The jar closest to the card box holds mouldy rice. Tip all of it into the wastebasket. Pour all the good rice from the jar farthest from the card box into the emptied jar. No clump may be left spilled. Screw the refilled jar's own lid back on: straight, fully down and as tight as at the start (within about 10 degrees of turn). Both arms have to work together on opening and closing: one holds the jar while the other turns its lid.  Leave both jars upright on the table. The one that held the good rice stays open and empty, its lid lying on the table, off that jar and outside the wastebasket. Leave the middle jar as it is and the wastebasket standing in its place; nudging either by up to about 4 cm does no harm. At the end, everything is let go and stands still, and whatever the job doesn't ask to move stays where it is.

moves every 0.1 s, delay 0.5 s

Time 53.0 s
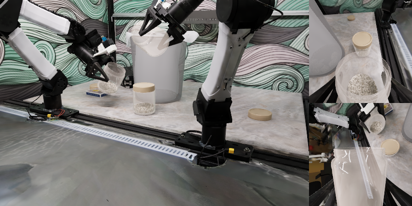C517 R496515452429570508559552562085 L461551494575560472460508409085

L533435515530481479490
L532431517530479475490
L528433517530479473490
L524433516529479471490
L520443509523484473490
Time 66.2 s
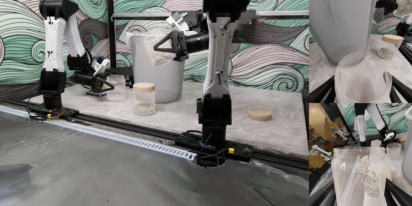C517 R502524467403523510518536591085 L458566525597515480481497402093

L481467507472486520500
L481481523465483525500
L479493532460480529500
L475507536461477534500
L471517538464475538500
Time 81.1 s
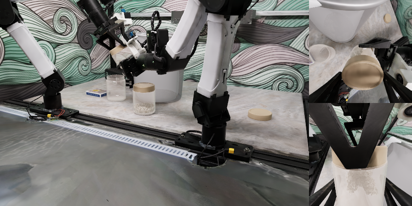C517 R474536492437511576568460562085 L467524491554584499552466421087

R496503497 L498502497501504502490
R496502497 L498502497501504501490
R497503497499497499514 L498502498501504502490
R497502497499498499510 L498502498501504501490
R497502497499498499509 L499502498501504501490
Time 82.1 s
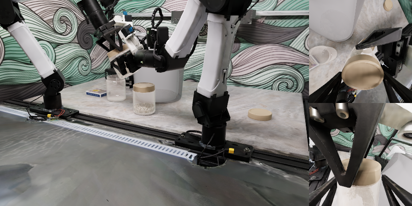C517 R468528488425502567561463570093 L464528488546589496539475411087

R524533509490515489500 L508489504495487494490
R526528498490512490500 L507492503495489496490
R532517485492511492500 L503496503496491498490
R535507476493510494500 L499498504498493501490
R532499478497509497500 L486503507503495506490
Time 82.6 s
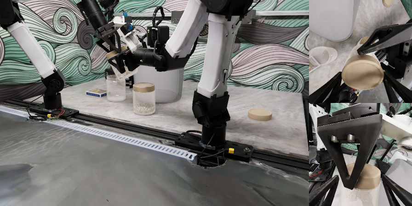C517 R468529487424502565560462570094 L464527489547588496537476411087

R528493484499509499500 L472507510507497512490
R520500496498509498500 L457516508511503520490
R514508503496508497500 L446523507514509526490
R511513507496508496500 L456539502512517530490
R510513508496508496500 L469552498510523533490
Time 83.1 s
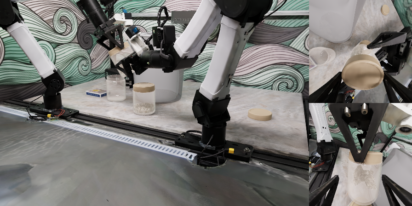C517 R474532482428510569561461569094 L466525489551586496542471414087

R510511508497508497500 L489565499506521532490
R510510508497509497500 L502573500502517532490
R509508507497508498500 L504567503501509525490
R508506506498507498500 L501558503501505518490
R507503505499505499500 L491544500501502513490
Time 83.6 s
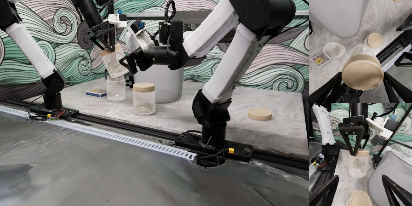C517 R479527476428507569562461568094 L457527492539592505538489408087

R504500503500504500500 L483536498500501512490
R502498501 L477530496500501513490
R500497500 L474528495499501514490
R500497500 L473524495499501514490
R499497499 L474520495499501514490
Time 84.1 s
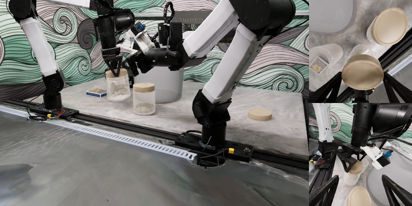C517 R480530477432511572564461566094 L462549493516599502524498403087

R499497499 L475517496499500514490
R499497499 L475516496499500514490
R499497499 L475516495499500514490
R498498499 L475516495499500514490
R499498499 L476514496500500513490
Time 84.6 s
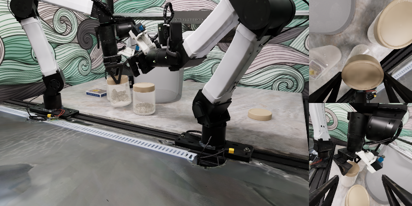C517 R482531478434512575566461564094 L463554493516599502523498403087

L480509497500500510490
L486504498500499507490
L491501499500499504490
L495501499
L498500499
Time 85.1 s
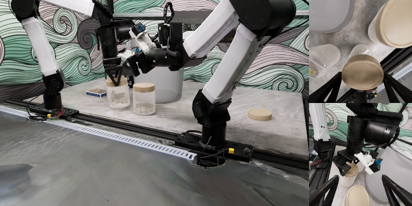C517 R482530478434511575566461564094 L461557493512599502523499403087

hold
hold
hold
hold
L498500500499500500514
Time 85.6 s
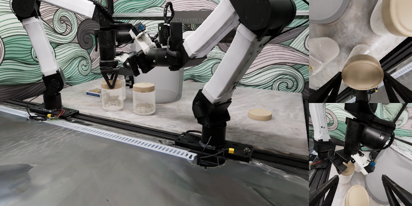C517 R482530478434511575566461564094 L457558492504600502522501403087

L496500499499500502507
L492491498499500503507
L489481497499500505500
L491465498499500504500
L496453499
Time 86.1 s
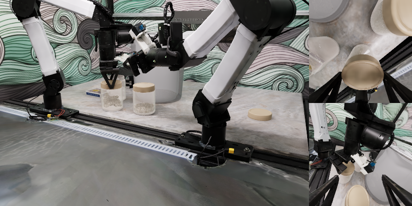C517 R482530478434511575566461564094 L457558492504600502523501403087

L501456500500500499500
L505464501500500497500
L501481500
L499491500
L498498500
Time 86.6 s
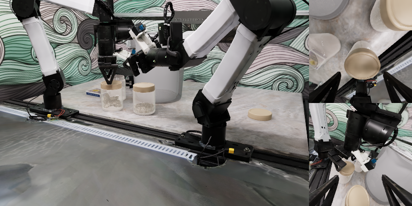C517 R482530478434511575566461564094 L455554492501600501523501403093

hold
hold
L501498500
L502498500
L502498500
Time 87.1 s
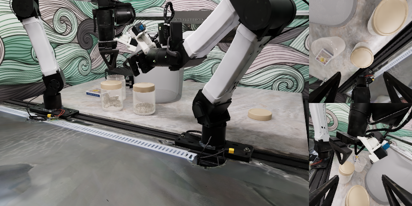C517 R482530478434511575566461564094 L457541492506600502523501403093

hold
hold
hold
hold
hold
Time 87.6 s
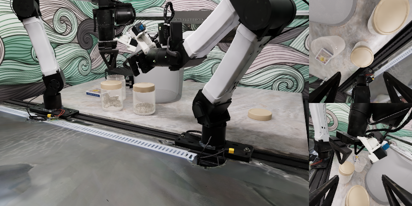C517 R482530478434511575566461564094 L457541492504600502523501403093

hold
hold
hold
hold
hold
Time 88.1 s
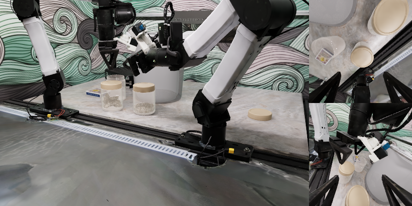C517 R482530478434511575566461564094 L457541492505600502523501403093

hold
hold
hold
hold
hold
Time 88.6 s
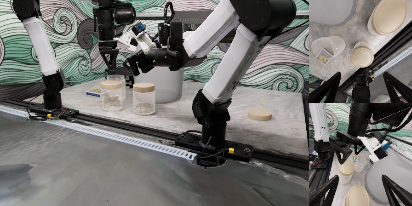C517 R482530478434511575566461564094 L457541492505600502523501403093

done
